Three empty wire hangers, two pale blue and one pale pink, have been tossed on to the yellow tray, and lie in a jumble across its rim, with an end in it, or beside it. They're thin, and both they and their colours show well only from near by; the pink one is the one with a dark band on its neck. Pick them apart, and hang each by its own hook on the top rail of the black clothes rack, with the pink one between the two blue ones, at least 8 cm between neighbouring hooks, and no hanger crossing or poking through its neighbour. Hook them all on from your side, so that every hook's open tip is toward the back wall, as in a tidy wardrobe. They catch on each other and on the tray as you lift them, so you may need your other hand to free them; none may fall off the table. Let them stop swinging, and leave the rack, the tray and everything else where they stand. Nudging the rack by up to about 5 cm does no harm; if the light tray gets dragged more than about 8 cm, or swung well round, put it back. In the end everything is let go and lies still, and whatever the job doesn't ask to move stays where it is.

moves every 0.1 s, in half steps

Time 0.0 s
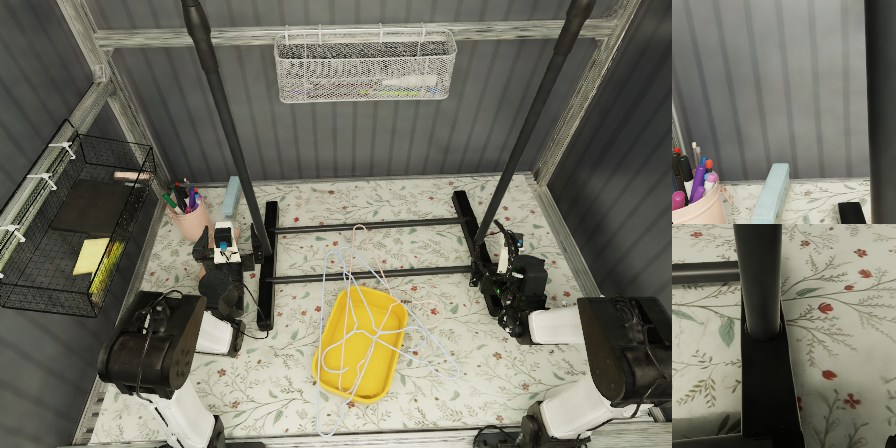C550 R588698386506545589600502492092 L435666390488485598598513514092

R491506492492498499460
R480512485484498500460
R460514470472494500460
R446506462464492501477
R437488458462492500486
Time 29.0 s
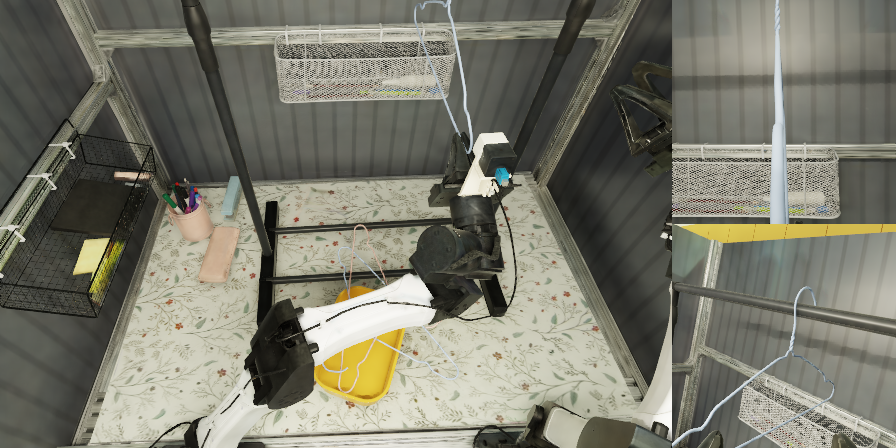C550 R577558353434464566574484565045 L541591369495459591600503507004

L503524510504504499497
L501514507506504498497
L499510506506504498497
L494506505506502495497
L494510505506502495497
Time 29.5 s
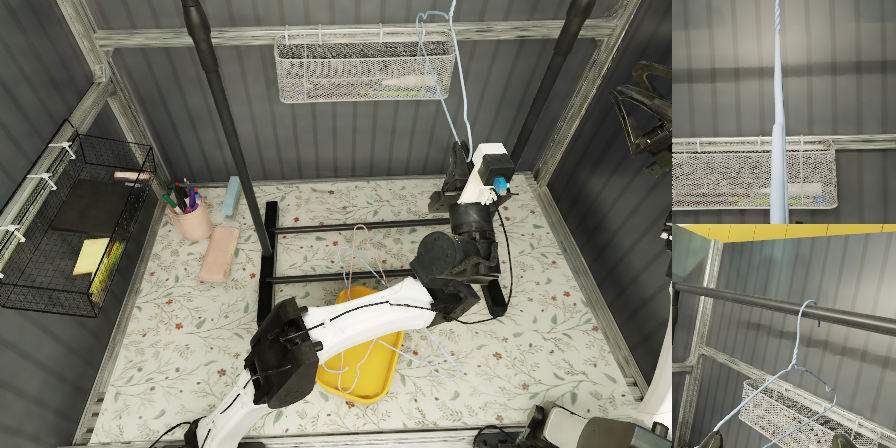C550 R577558353434464566574484566045 L542595370496459591600504506004

L494510505506502495497
L494508505505502496497
L494506505
L495504507
L495502507
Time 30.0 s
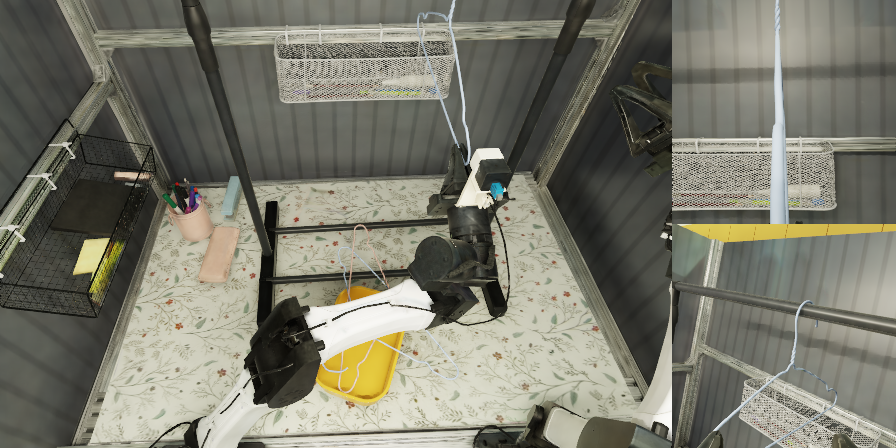C550 R577558353434464566574484566045 L542596370496457590600503506004

L495502507
L495502507
L494502505
L495500504
L496500501
L496498501
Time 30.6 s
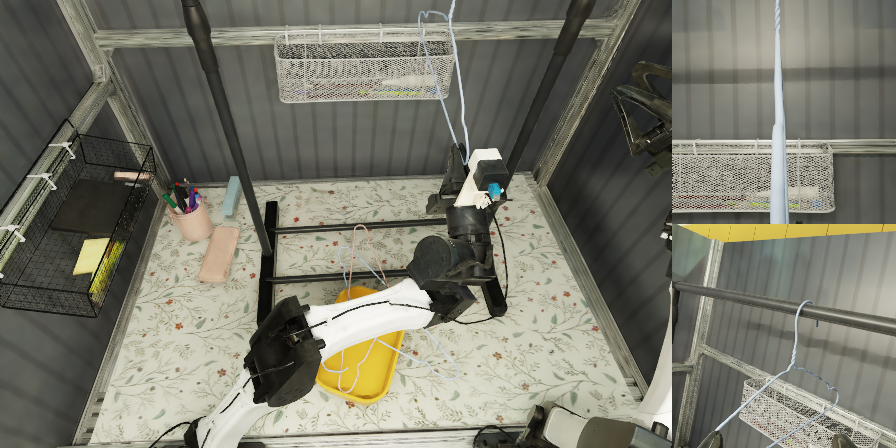C550 R577558353434464566574484566045 L542597371497456590600503505004

L496498501
L496500501
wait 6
L497500500499500498540
L497500500499500498540
L499496498500500500529
L501488494504502499505
L502486493
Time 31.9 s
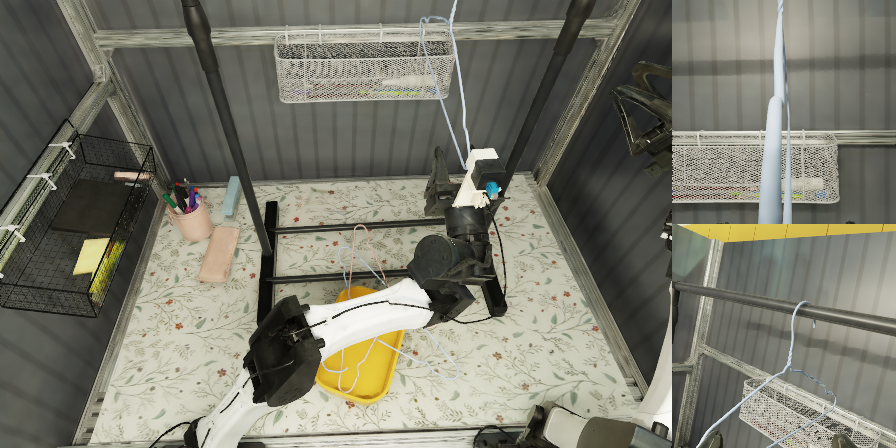C550 R577558353434464566574484566045 L541598372495459591600503507046

L501484492504504499500
L501486492
L502486493
L503490495
L506496495
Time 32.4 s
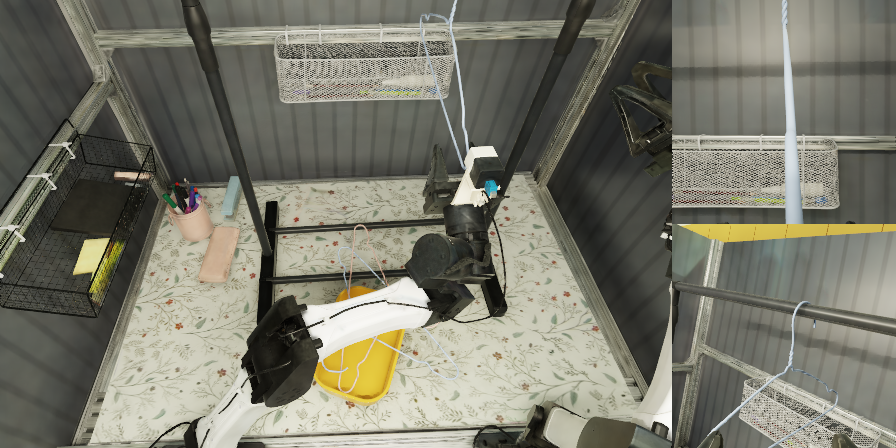C550 R577558353434464566574484566045 L541597371496458591600503506046

L506498498
L504500499
hold
hold
hold
R500518518495502504500 L502508490
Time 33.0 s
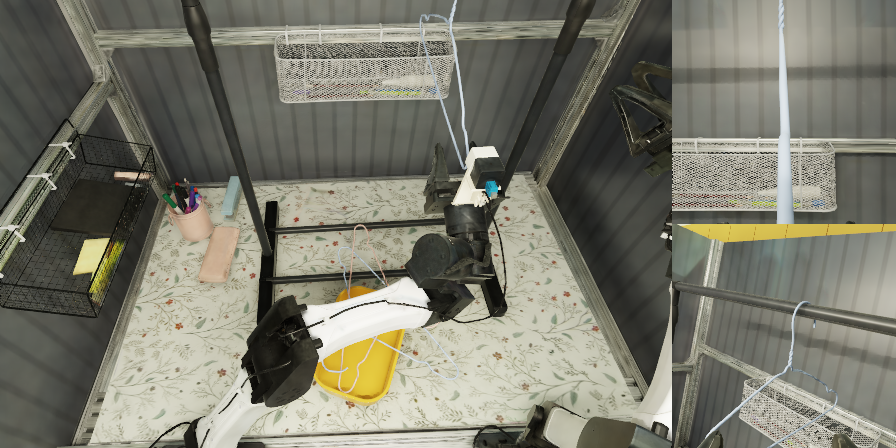C550 R577558353434465566574484565045 L541596371496457590600502505046

R501536536488506507500 L502512480
R499558552480510511500 L500518472
R498568561476514515500 L499520464
R499572565474518516500 L496516460
R495576563471520516500 L487516459499494496500
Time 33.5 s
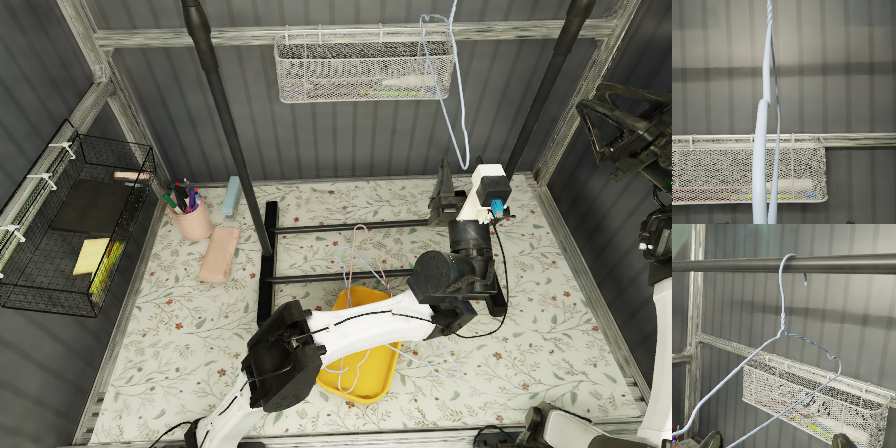C550 R575569362438470572576498565045 L543599366499456590600504503046

R488578559469520512500 L479518458496492495500
R483580555469518510500 L474522459495492494500
R492556538478516505500 L476518473495492497500
R489558534477516503500 L469524471490496500500
R482560532476514502500 L462534466485498504500
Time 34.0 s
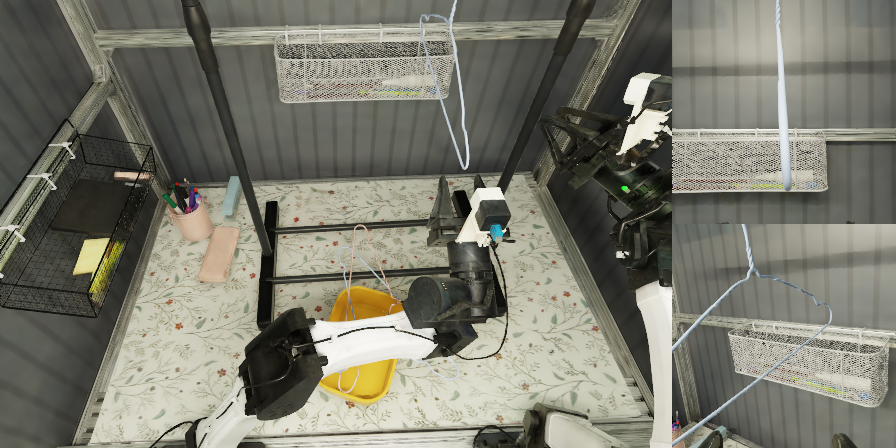C550 R571583370444481581580514559045 L541603358499457590600504503046

R469572535473512501500 L457544457481500505500
R471580537469512500500 L457536460480504511500
R472582538468514495500 L458536470480506516500
R475580539468514495500 L461536480479508522500
R472584538467512494500 L452520485481508521500
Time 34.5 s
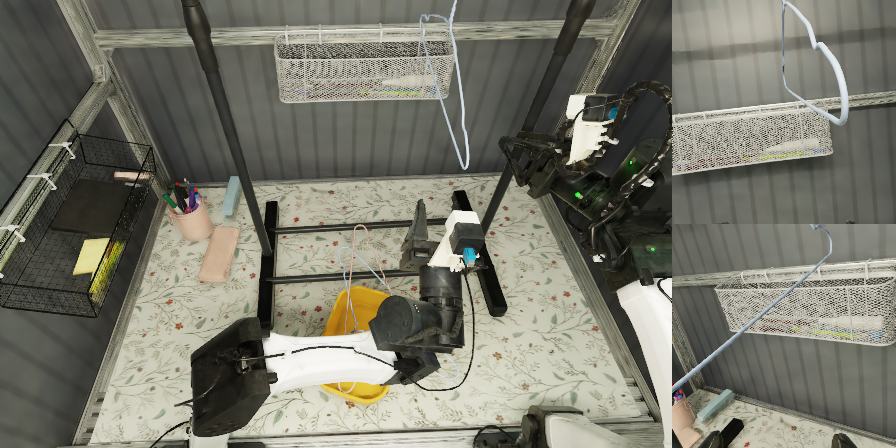C550 R563598376447499585582525552045 L532607350508466594599514497046

R472586536468512492500 L446512490482508522500
R468586531468510492500 L442506493483508524500
R466586522470508491500 L438504491486508521500
R467584517472506491500 L439506488488508520500
R466586509474506493500 L437510489488508520500
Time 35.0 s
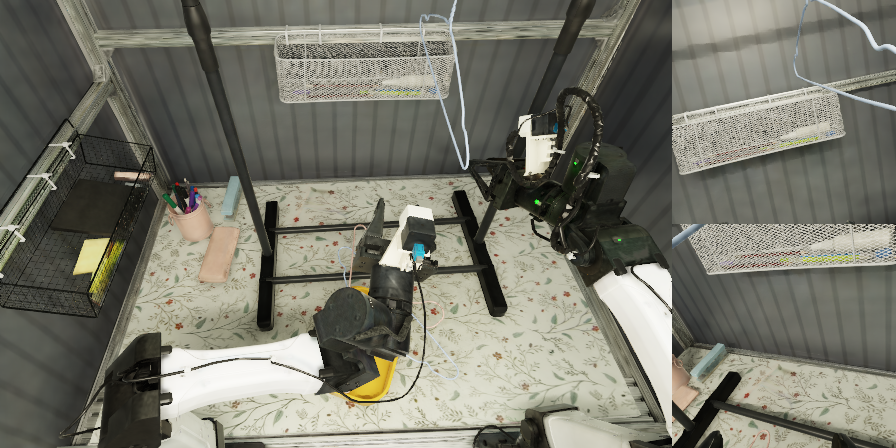C550 R556615380450521584585532543045 L516602346516474595597522489046

R477560506482504494500 L461516496490506519500
R479558499483504495500 L458516496491506518500
R478560495483504495500 L454520494491506518500
R470574488479502496500 L438522491490506519500
R476554489484502500500 L451514494493504513500
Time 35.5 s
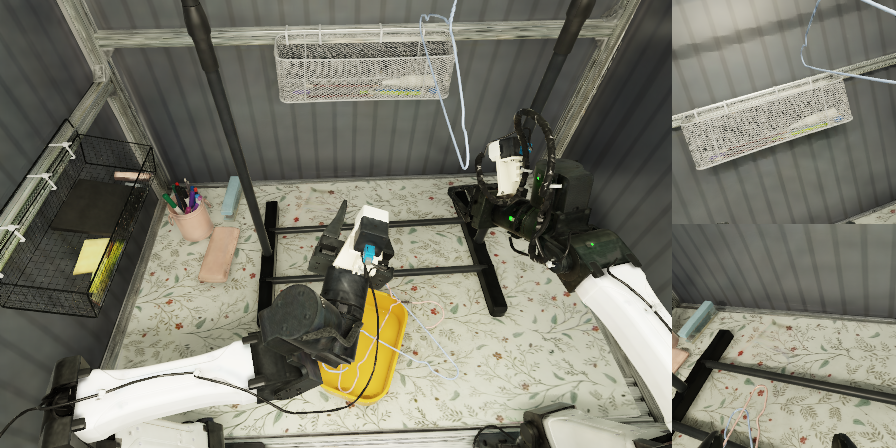C550 R551630379452536580587534537045 L502600343523478595595527483046

R479552486485502497500 L448510493493504511500
R479552484483502495500 L451516494491504515500
R474566477478502495500 L441520491491506518500
R480550482482502497500 L455516495493504513500
R476554481479502494500 L482520500493502511500
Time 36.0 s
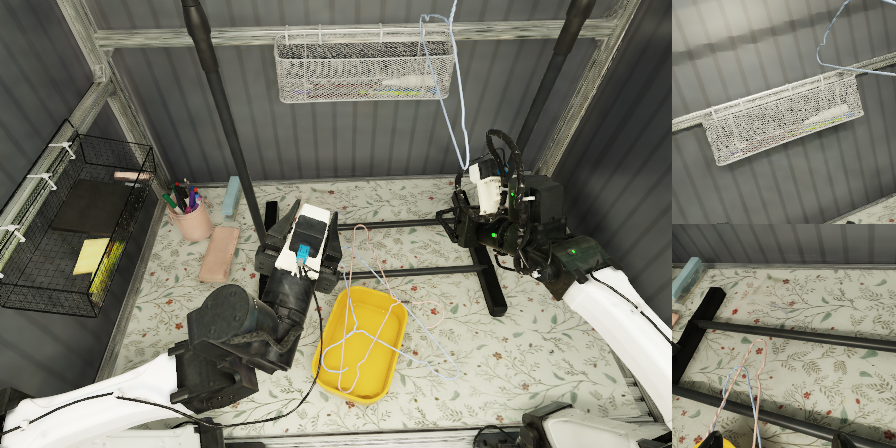C550 R547642375454549575588535531045 L488596339527480594594528479046

R471560477476502489500 L512530508494500512500
R468564477476500489500 L520530509496498511500
R461568475472498482500 L519524510496498508500
R454564473471498477500 L516522510496496508500
R458548477478498479500 L506514508
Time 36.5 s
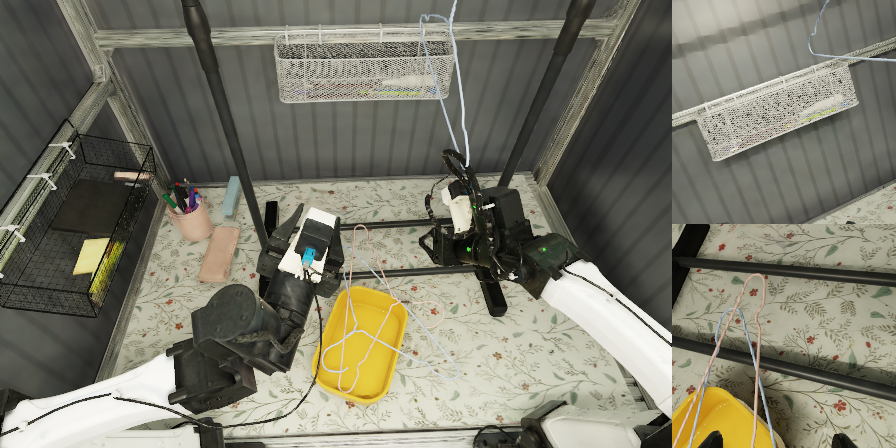C550 R539656369459567562591529529045 L490599340529483594592532477046

R455534483482496478500 L506510508
R456524487487496477500 L502508506
R453518489488496479500 L498504504
R459524497492496484500 L494502502
R471522503496500488500 L494500502
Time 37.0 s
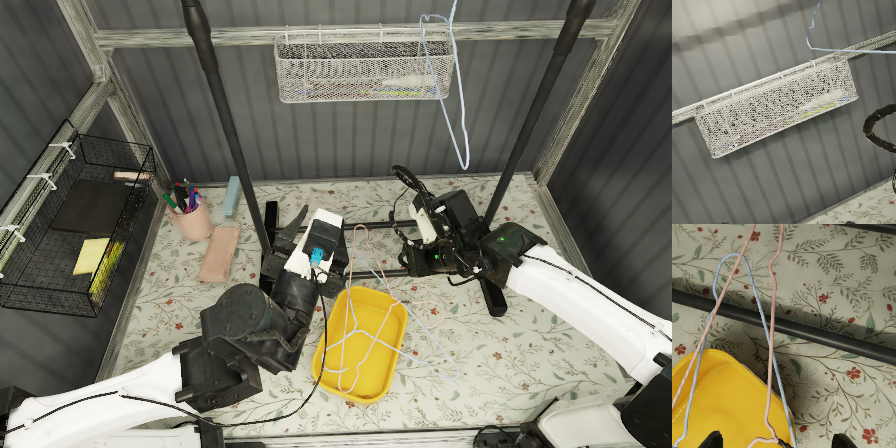C550 R531664366467579551593519530045 L491600340528485595592534478046

R475518507498500491500 L496498501
R474510509501500494500 L496496501
R475504510502500496500 L497496500
R476500509
R476498509503500500500
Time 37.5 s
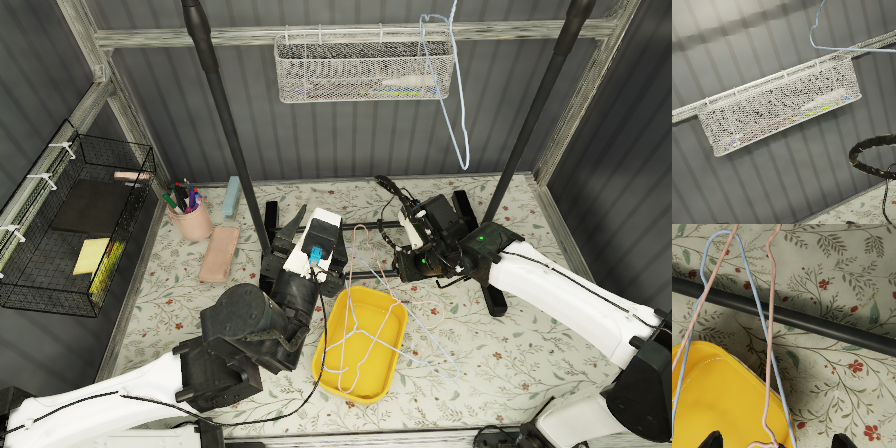C550 R529670366472583548594515530045 L490600341527485595592533479046

R476498509503498500500
R475498510
R476496509504498499500
R479490509
R480486511507500502500
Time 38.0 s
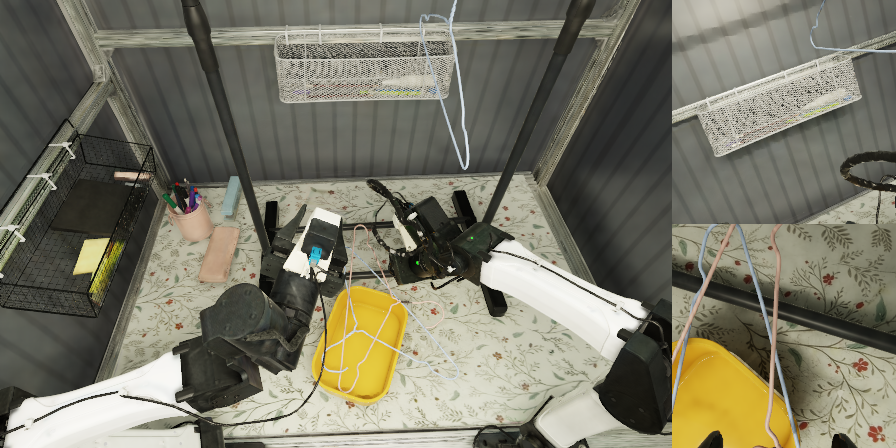C550 R527672366473584547594513531045 L490600341527484595592533479046

R485484510505500503500
R484484508505500503500
R484484508505500503500
R485486507505500503500
R488488504
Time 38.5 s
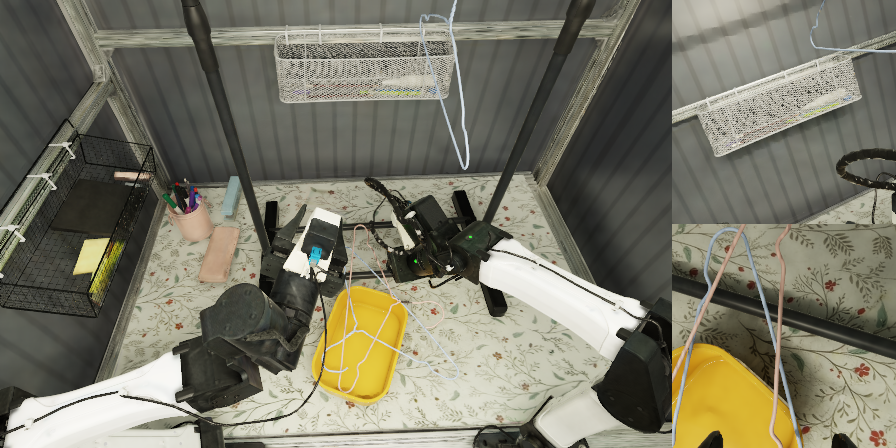C550 R526671366473584548594513531045 L490600341527484595592533479046

R493492504
R494494505
R497496505
R498498504
hold
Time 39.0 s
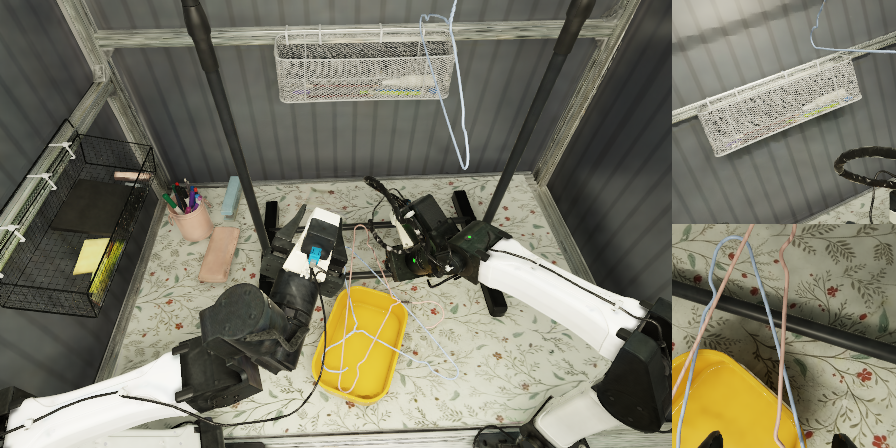C550 R525670367472583549594513531045 L490600340527484595592533479046

hold
hold
R494516512498500501488
R489534524498502501488
R483556540498504501493
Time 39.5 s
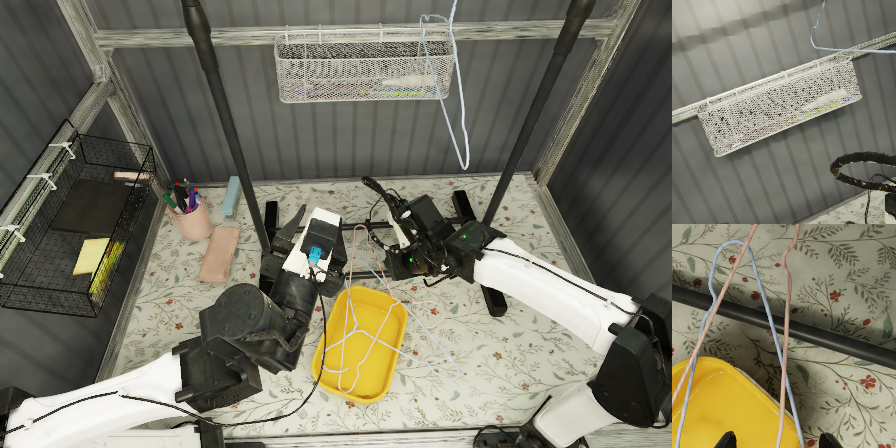C550 R524671368472583549594513531034 L490600340527484595592533479046

R482568548
R487560541497504503500
R492558538
R494552531
R493550526
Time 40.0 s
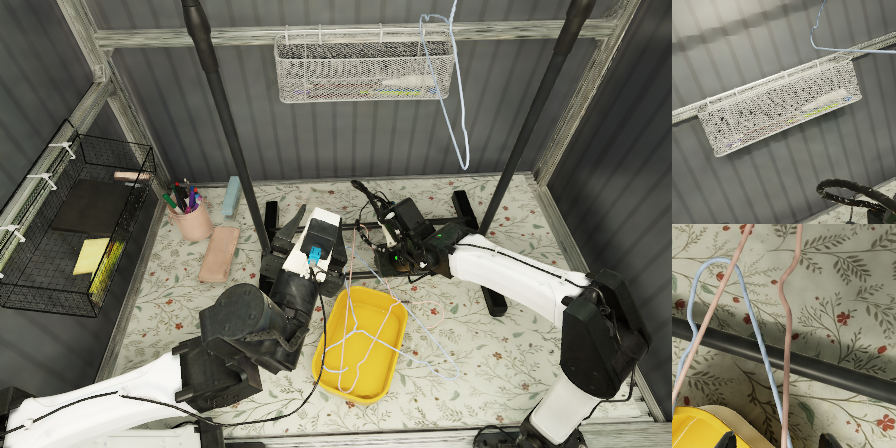C550 R520682377473583549595513529034 L490600340527484595592533479046

R495540517
R499538511
R499534508
R501536507
R502538506
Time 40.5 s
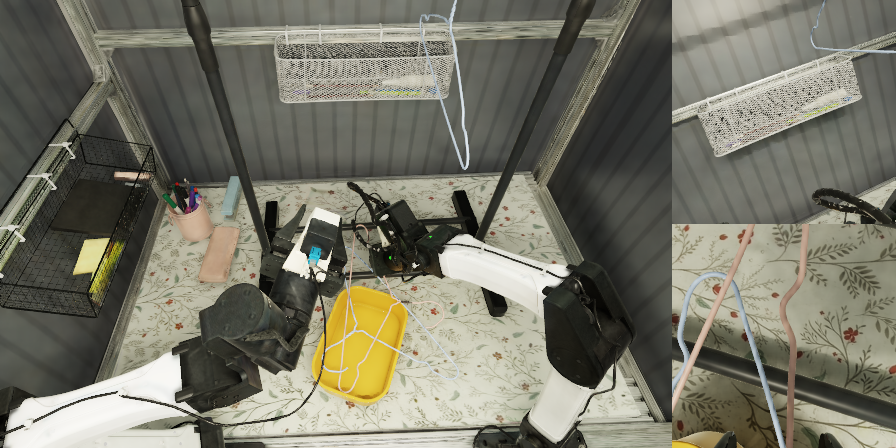C550 R518687380473582550595514529034 L490600340527484595592533479046

R504536505
R505534503
R505534503
R507532502
R507528499
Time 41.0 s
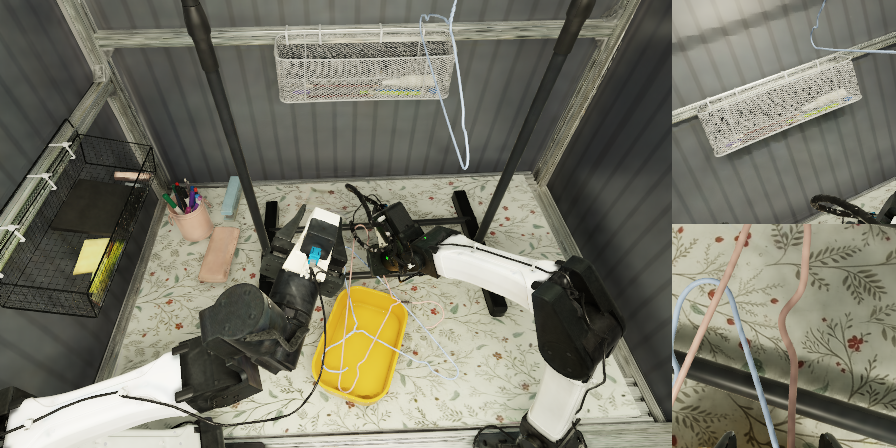C550 R517690382473582551595514528034 L490600340527484595592533479046

R509524495
R509520495
R511520494
R511520494
R509520492
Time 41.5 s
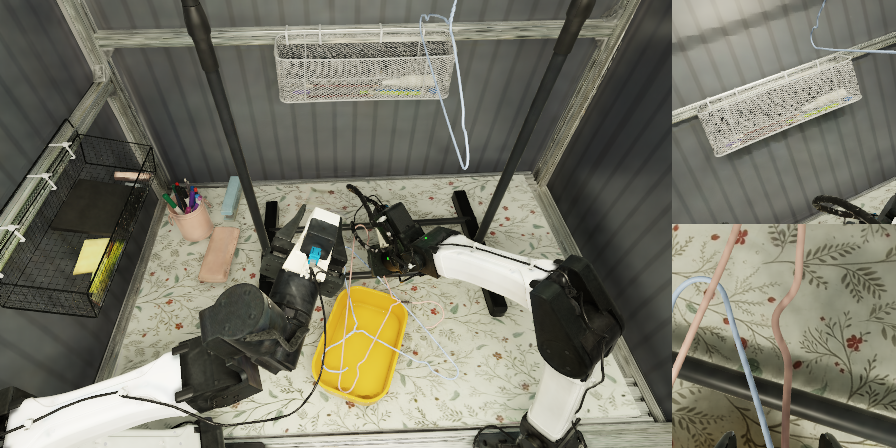C550 R517691383473582550595514528034 L490600340527484595592533479046

R505514493
R502508496
hold
hold
hold
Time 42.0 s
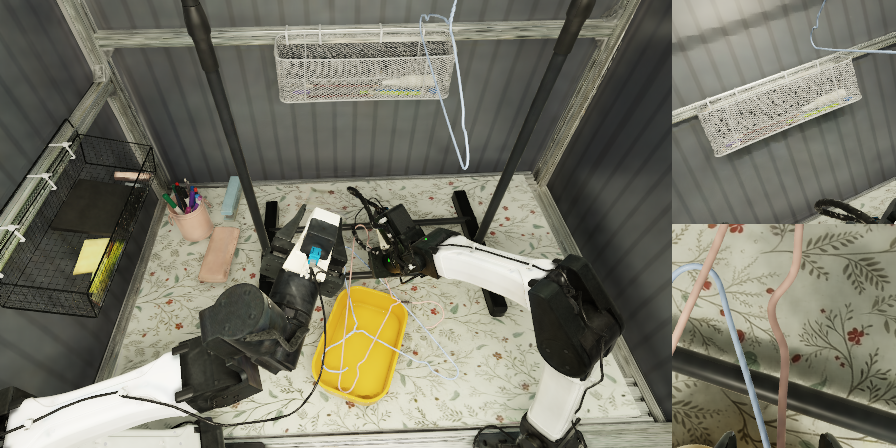C550 R518692382472583548595515529034 L490600340527484595592533479046

R502500499500502500466
R502500499500502500466
R502500499500502500486
hold
hold
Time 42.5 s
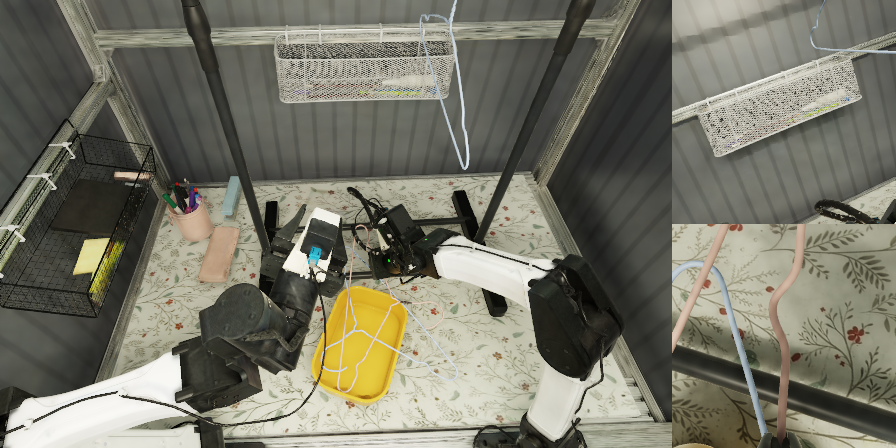C550 R518692382473583548595514529003 L490600340527484595592533479046

hold
R499488498504500499497
R497478497510500497497
R498458494518502493497
R501440492524502488497
R515436496524502488497
R531438500519502492497
R547444503513502494497
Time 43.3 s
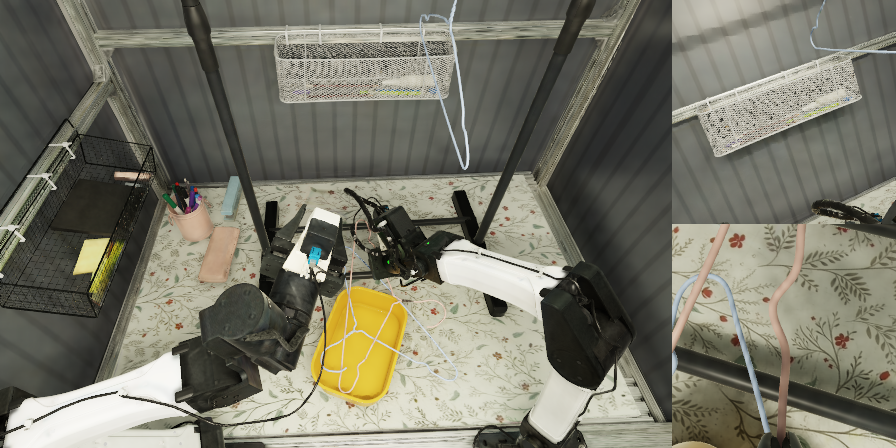C550 R518688381476580555595508530004 L490600340527484595592533479046

R551448505510500497497
R541430506507500496497
R525414503506498498497
R507390499507496499497
R500368500507498502497
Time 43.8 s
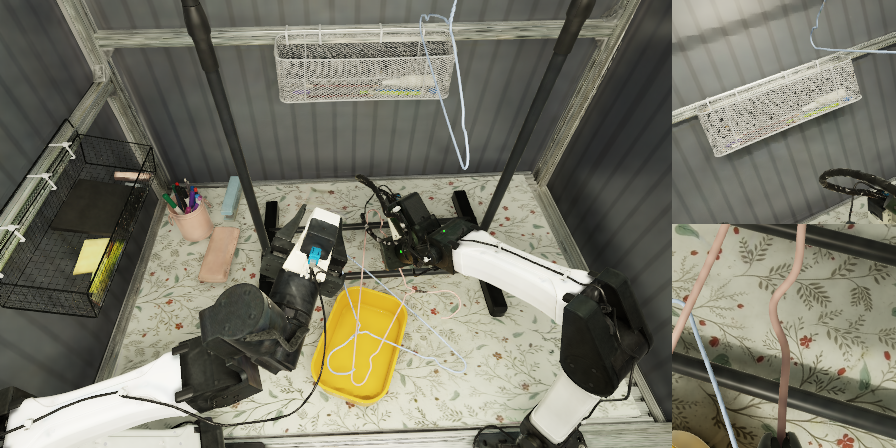C550 R525678382479580556596505529004 L490600340527484595592533479046

R502394496507498502497
R505430491
R510466487
R507476489
R503472495
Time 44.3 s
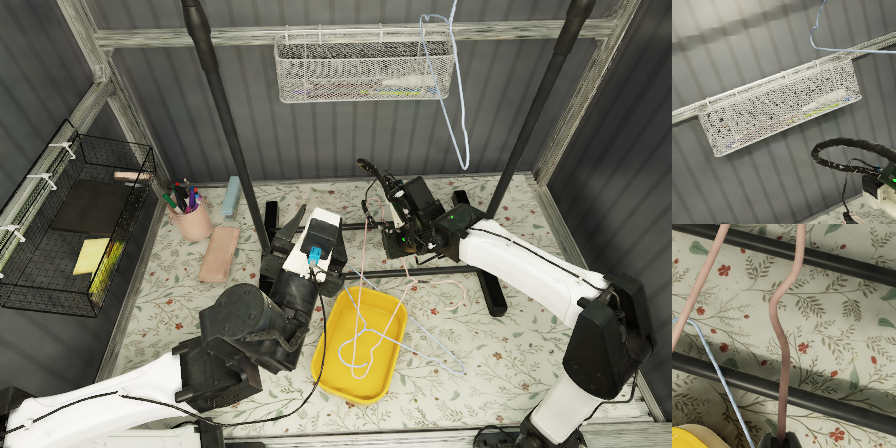C550 R525670382478580556596505529004 L490600340527484595592533479046

R500468497507498502497
R500468500507498502497
R498468501507500502497
R498478501505500503497
R498492501
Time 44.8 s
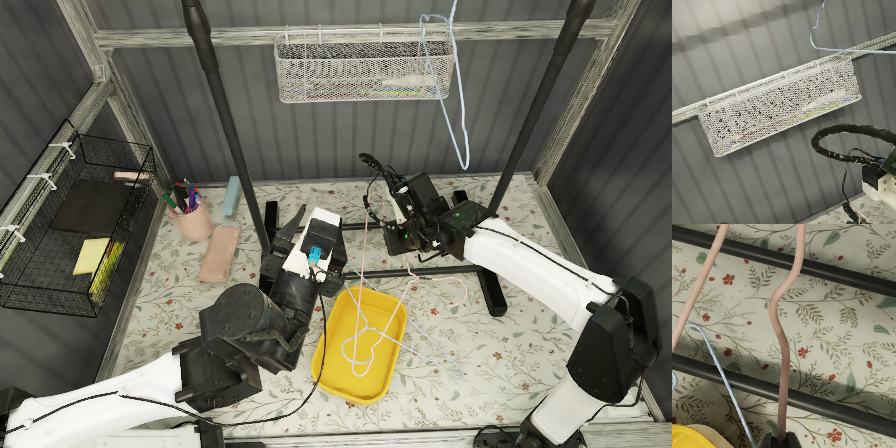C550 R525666382477578558595506529004 L490600340527484595592533479046

hold
R500506500
R500506500
R500506500
R500506500
R500506500
R500506500
R498506501
R500506500
R500504500
R500504500
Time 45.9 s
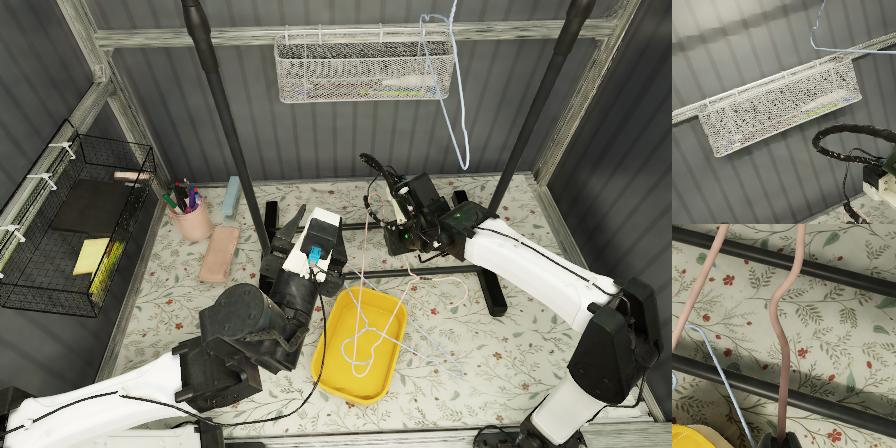C550 R525666382477578558595506529004 L490600340527484595592533479046

hold
hold
L502514496497504505490
L504526492492508512490
L503548485485516520494
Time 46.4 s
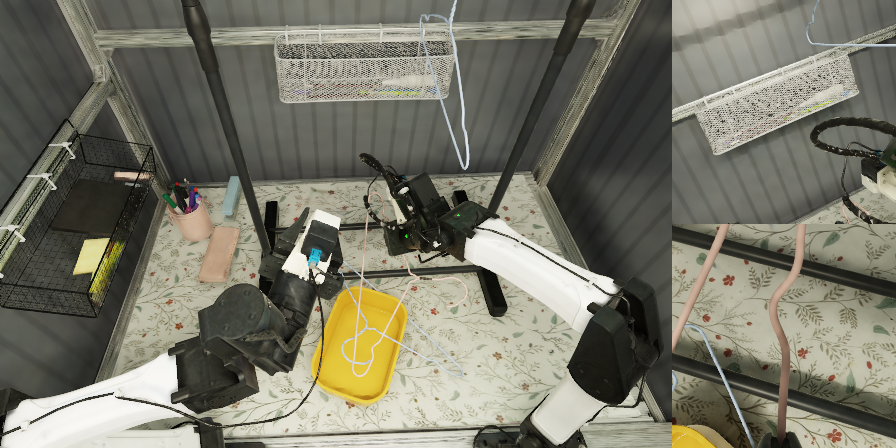C550 R525666382477578558595506529004 L490602340530487595590536477037

L505566478479520528500
L502576470474524531500
L499584464472526536500
L493586457469530535500
L486586452468530537500
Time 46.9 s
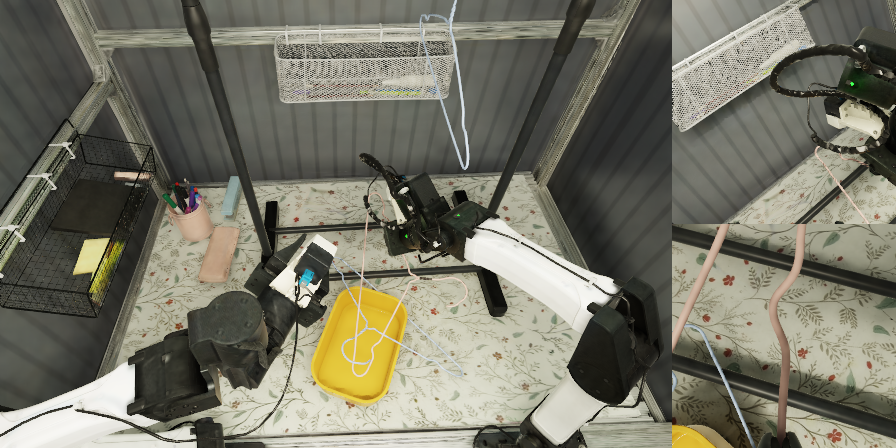C550 R525666382477578558595506529004 L487612334543506590578546459037

L481582448467530535500
L477582446467530535500
L486566460473522527500
L484562461475520526500
L487552462476518522500
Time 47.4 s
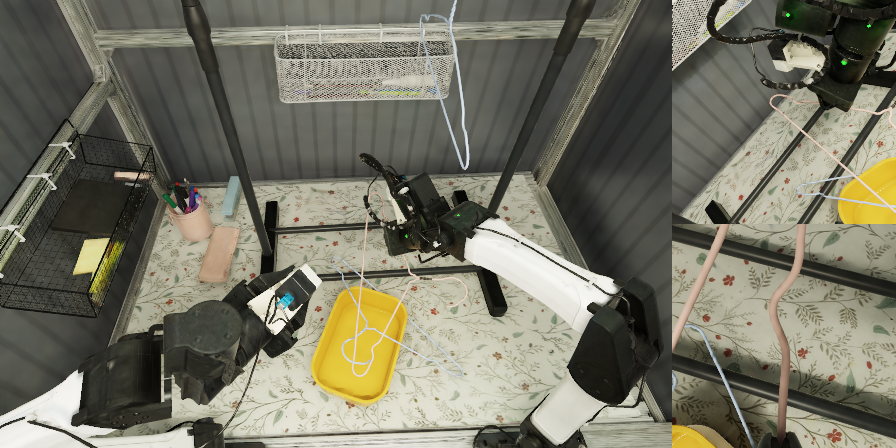C550 R525666382477578558595506529004 L482621326555527579563549440037

L487552462478518520500
L489538473484512515500
L489532478487508513500
L491526479489508512500
L492522481488506510500
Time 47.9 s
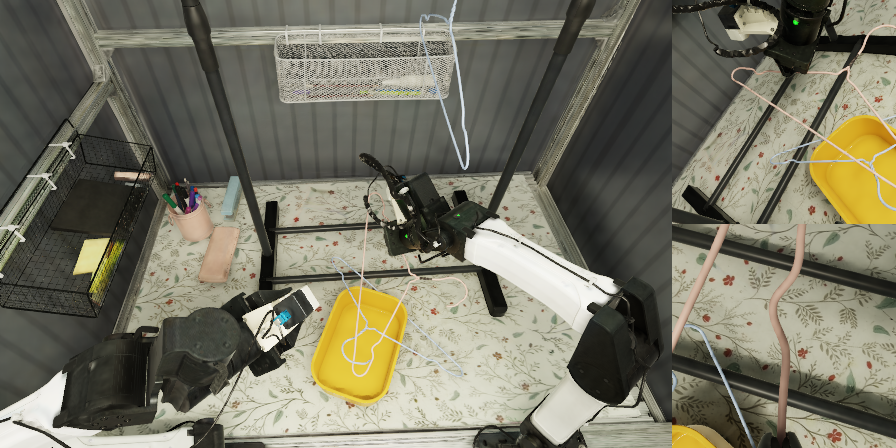C550 R525666382477578558595506529004 L480626320558540571552549430037

L490520485489506509500
L493518485491504508500
L493520485491506508500
L493518485492504506500
L494514489494504505500
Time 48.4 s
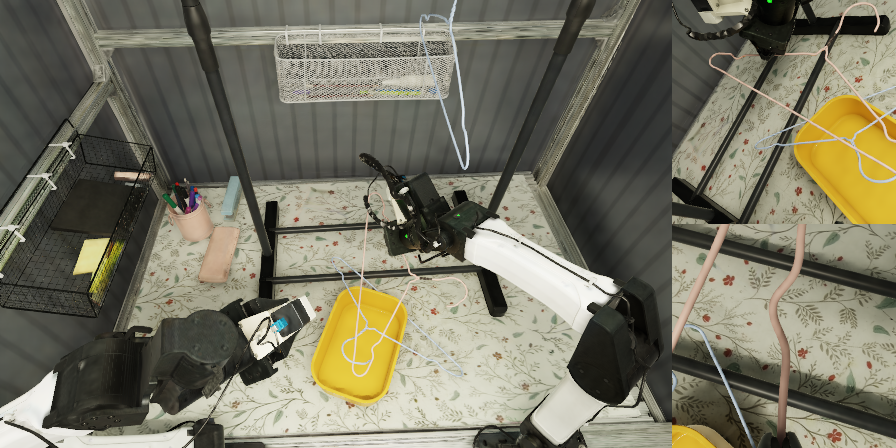C550 R525666382477578558595506529004 L478629318559547566546548425037

L498510494
L499504498
hold
hold
hold
